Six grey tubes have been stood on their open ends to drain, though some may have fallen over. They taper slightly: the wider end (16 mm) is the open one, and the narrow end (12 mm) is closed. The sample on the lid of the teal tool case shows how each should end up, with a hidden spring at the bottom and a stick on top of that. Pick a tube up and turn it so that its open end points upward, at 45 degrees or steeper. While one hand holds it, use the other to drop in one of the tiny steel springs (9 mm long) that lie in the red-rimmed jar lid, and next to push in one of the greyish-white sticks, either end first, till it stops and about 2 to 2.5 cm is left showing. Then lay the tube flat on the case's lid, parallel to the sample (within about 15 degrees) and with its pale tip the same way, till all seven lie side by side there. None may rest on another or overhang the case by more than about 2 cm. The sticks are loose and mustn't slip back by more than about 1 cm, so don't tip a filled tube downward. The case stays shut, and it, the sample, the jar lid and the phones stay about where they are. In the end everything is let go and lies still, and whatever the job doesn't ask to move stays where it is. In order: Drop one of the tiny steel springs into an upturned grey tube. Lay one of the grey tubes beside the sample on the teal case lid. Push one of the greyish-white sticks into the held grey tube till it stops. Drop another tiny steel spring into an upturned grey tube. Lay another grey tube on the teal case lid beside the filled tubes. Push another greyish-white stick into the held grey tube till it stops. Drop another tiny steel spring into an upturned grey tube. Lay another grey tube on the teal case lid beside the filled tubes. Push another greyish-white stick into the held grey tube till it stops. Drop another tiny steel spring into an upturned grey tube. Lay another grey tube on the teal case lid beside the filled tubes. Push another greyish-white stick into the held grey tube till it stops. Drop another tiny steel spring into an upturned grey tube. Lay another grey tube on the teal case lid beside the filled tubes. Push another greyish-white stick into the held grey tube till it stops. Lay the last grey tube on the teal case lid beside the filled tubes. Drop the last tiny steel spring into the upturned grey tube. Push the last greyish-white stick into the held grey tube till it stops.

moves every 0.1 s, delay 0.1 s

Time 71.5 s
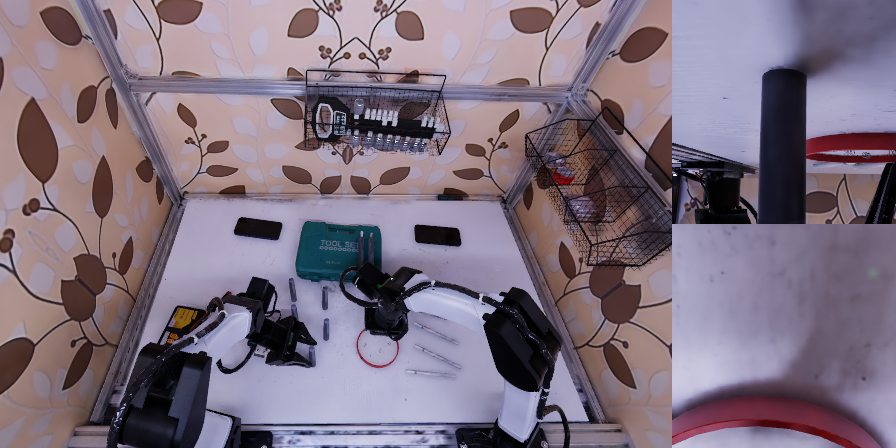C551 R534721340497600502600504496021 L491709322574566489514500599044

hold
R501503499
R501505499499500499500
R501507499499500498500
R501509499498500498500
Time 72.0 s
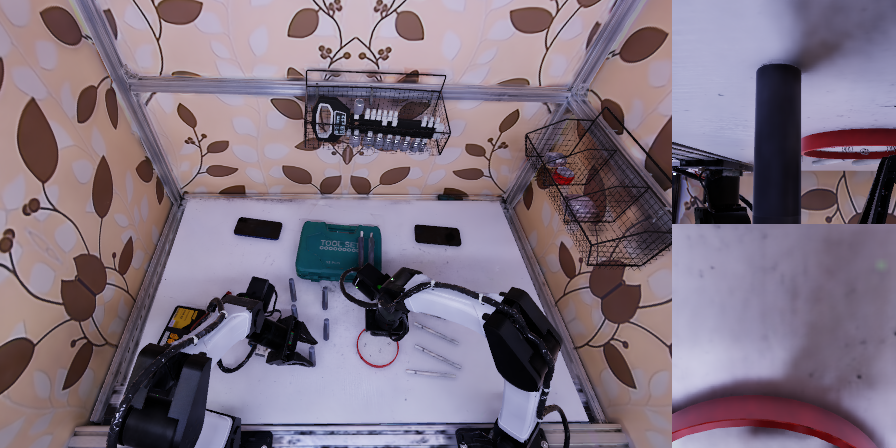C551 R534722340497600502600503496021 L491709322575566489514500599044

R501510499498500498500
R501507500
R500503500
hold
hold
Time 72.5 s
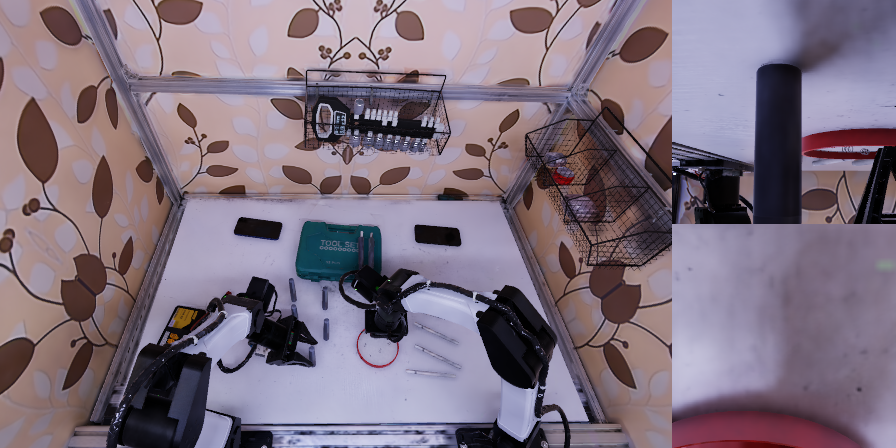C551 R535724339499600499600501496021 L491709322575566489514500599044

hold
hold
hold
hold
hold
R500502500
R500503500
R500502500
R499502501
R499502501
R499502501
R499502501
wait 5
R500501500 L499500500500500500460
R500500500 L499500500500500500460
R500500500499500499479 L500500500500500500477
R500500500499500499479 L500500500500500500488
R500500500500500500504
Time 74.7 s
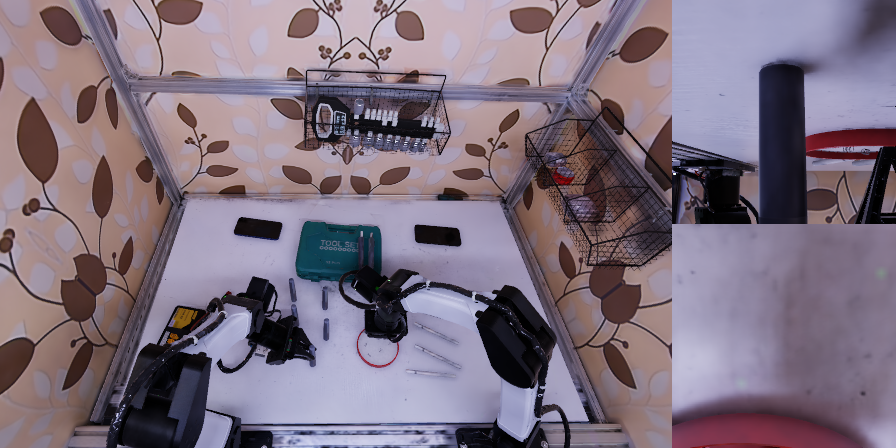C551 R535725340499600500600501496008 L491709322575566489514500599013

R500500500500500500507
R500499500500500500505 L500500500500500500514
hold
L500500500500500500496
L500500500500500500487
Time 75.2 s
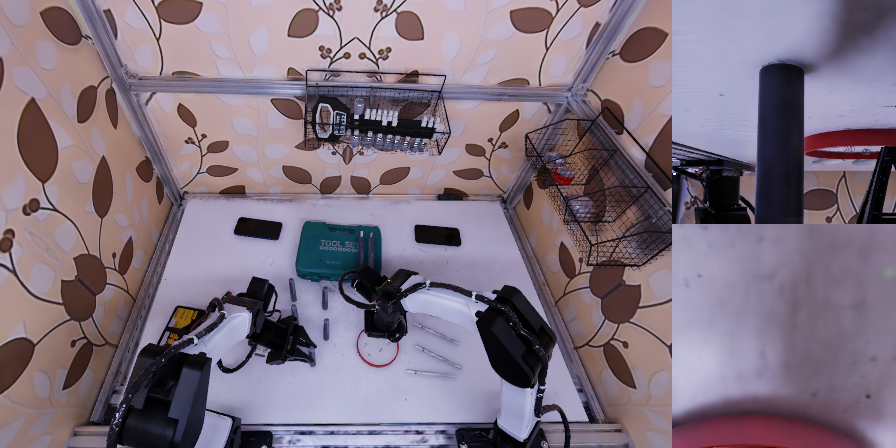C551 R534725340498600500600502496008 L491709322575566489514500599023

L500500500500500500493
hold
hold
R502499500500500499492 L500500500500500500486
R502498499500500499492 L500500500500500500486
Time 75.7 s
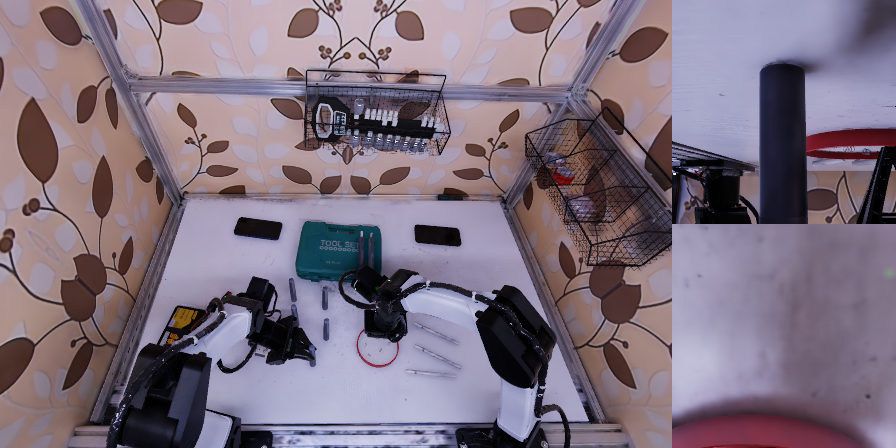C551 R535725340498600500600502496006 L491709322575566489514500599014

R501498500 L500500500500500500488
L500500500500500500488
L500500500500500500488
hold
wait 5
R498499501
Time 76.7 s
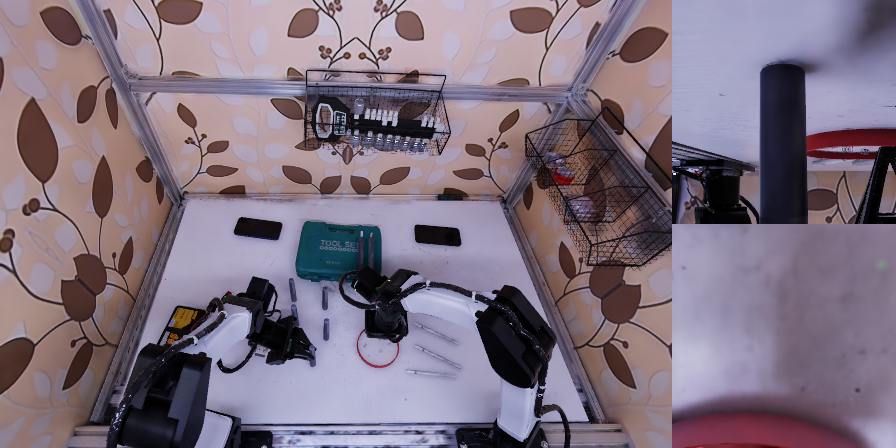C551 R535725339500600499600500496003 L491709322575566489514500599013

R498499502
R498499502
R498499502
R498499502
R498499502
R498499502
R498499502
R498499502
R498499502
R498499502
R498499502
R498499502
R498499501
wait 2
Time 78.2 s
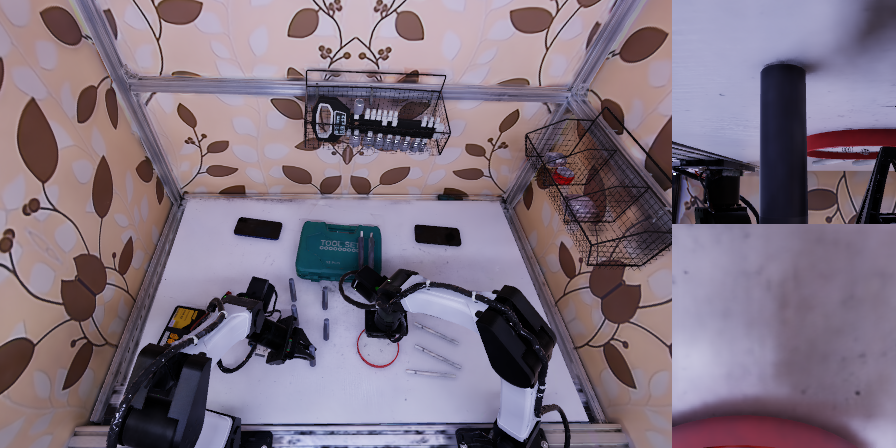C551 R535725340500600500600500496003 L491709322575566489514500599013

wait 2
R500493500 L500491500
R500488500 L500482500
R499480500501499502498 L499477505507502501490
R501474499502498503498 L499475511515504501490
R501470500504496506498 L498478515521506502490
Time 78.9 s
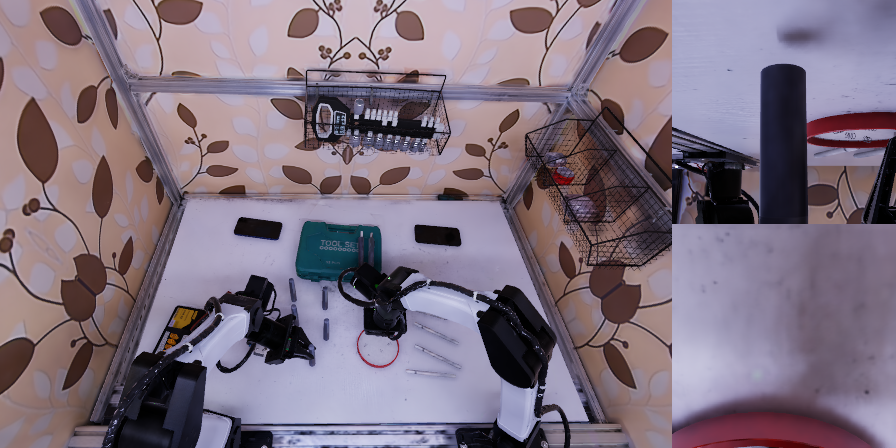C551 R534722341498600501600502496003 L491705322575566490515498599013

R499467503507494509498 L497483517525507503490
R497469505509493511498 L497485520528507504490
R496473504509492512498 L497484522530507505490
R497477503509492512498 L498483525532508505490
R496478504509491512498 L499482527533508504490
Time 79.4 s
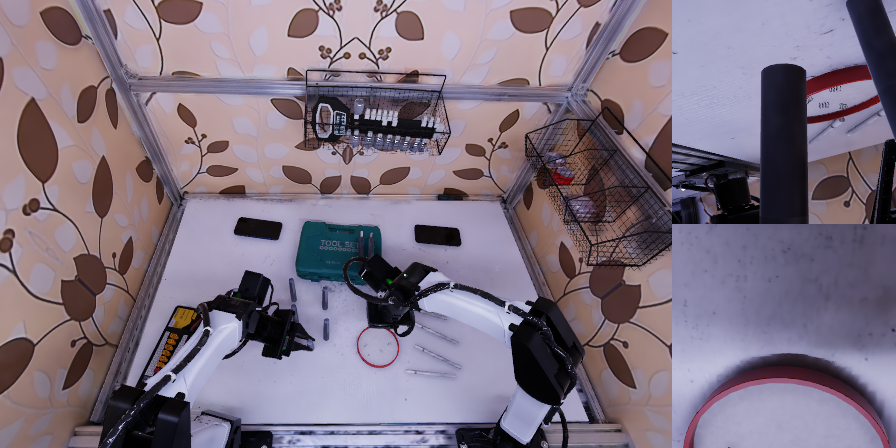C551 R533711342488599510599511502003 L490699324573568501521476595013

R494477504510491512498 L501481529533508504490
R493476506511491513498 L502479531534508504490
R492476505511491513498 L504478532535508504490
R492476506511491514498 L505477533536507504490
R491476506511490514498 L506476533537507504490
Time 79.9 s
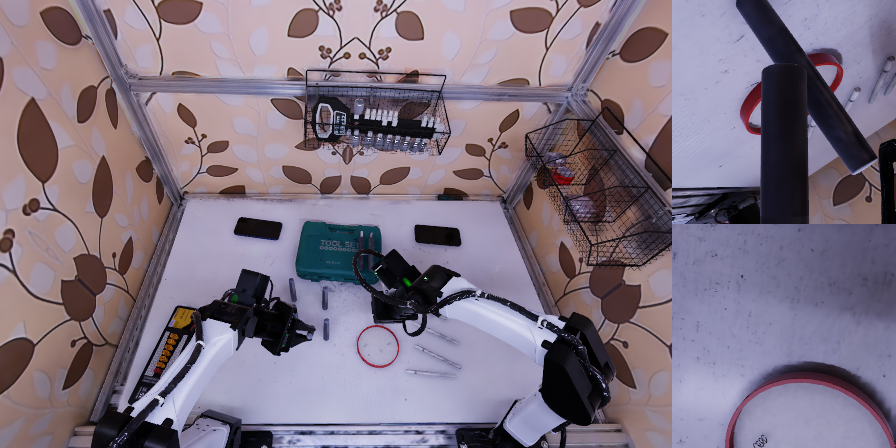C551 R531702345473594522596525514003 L490694329572568516533447578013

R490475506512490514498 L505476533537507504490
R489474506512490514498 L504478533536506504490
R489473505512490514498 L503480532536506504490
R489472505513490515498 L503480531536506505490
R490472505513490515498 L503478531537505505490
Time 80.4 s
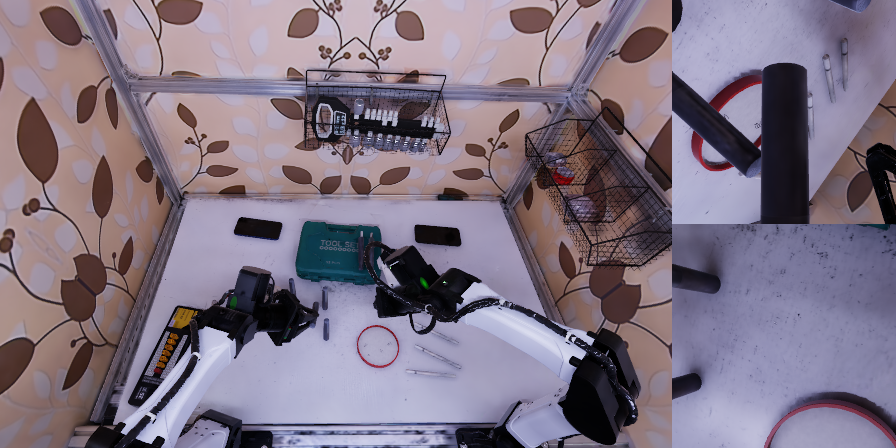C551 R529693347458585531590535527003 L491688337572562532541425552013

R489471505513490515498 L504476531538505504490
R488470505513490515498 L504476531539505504490
R488470505514490515498 L504474531539505504490
R489470504514489515498 L505472531539504504490
R489469504515489515498 L505469530540504504490
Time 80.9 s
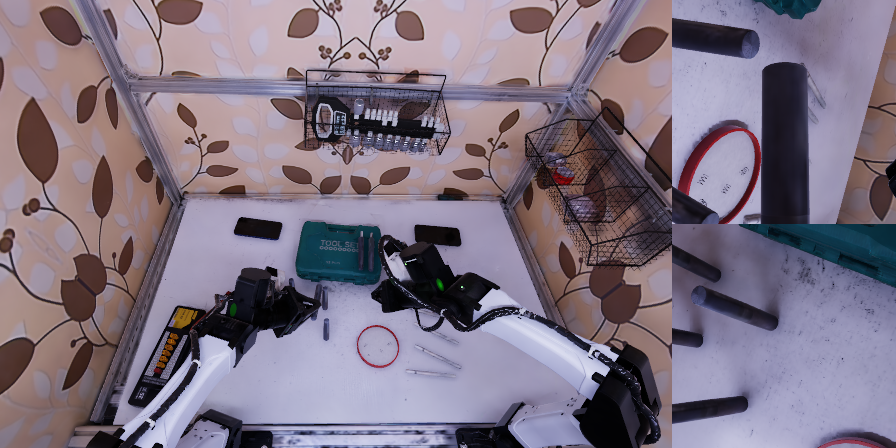C551 R527684349443574537581543539003 L492686343572553545548415522013

R489467504515489515498 L506468529541504504490
R489466502515489515498 L506467528541503503490
R489465502515489515498 L506466527541503503490
R489465501516489515498 L506465526541503503490
R490465501516489515498 L507465525541503503490
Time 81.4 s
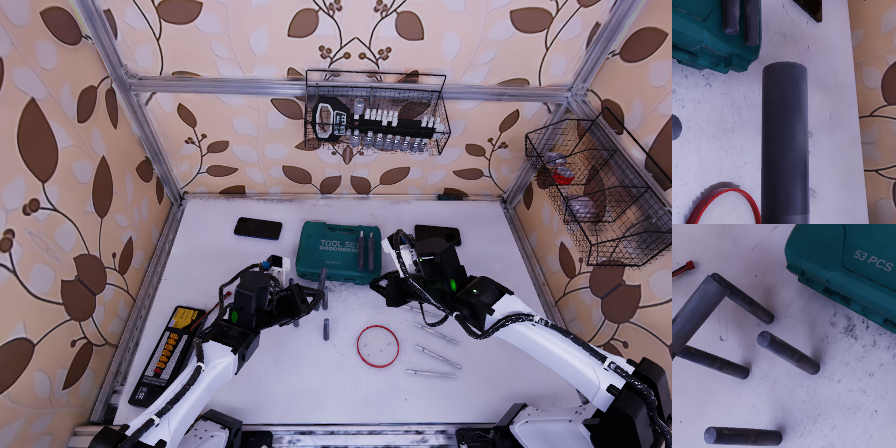C551 R524674351430559541571547553003 L494682348573539556553416489013

R491465500516489516498 L508466524541502503490
R491463500516489516498 L508466522541502503490
R492462499517489516498 L508464520541501502490
R491461498518489515498 L507462519542501502490
R493461497518489515498 L508461516542501502490
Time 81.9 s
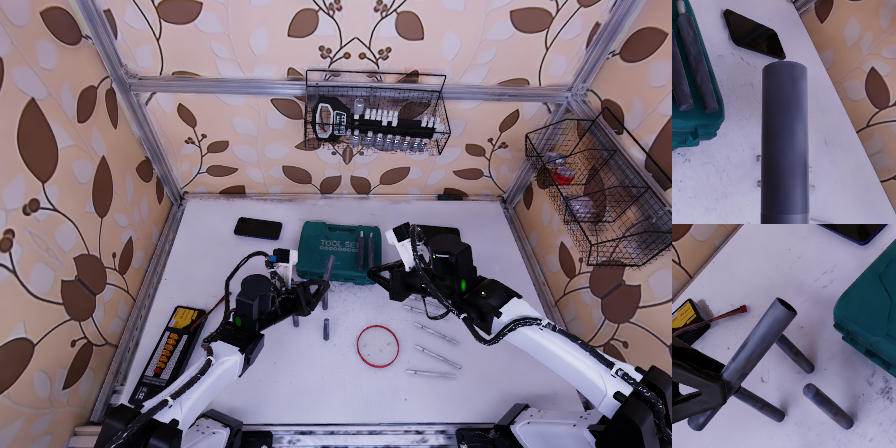C551 R522665352419542541559549565003 L497678353576523561555428457013

R493460496518489515498 L507461515542501502490
R495460496518489515498 L508461512543500501490
R495460495518488515498 L507461510542500501490
R496460493518488515498 L508462507542500500490
R497460492519488514498 L507460506543500500490
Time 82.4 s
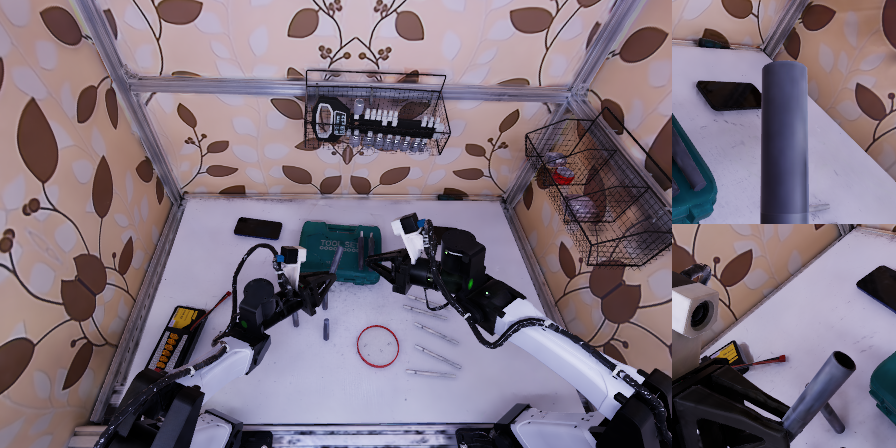C551 R520655353412526539547546576003 L501674356579507561555448435013

R497462491518489514498 L507461503542500500490
R498465492517490513498 L505463500540500499490
R499472492514491510498 L504465498534500498490
R497483497510493507498 L503468497529499498490
R496492501506495505498 L502471496524499498490
